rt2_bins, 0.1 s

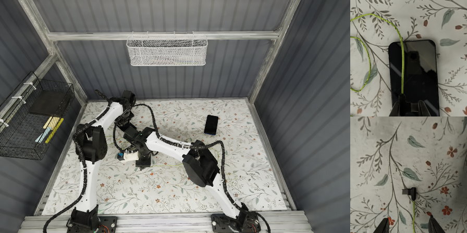R 255 110 63, -3 23 -97, 100 9 -1, 42. L 523 253 63, 30 32 -90, 70 -71 -1, 19. Camera -121 -57 882, 64 0 -77, -2 -100 -1

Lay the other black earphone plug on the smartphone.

0 128 130 121 128 128 128 138 129 128 124 128 127 128 212
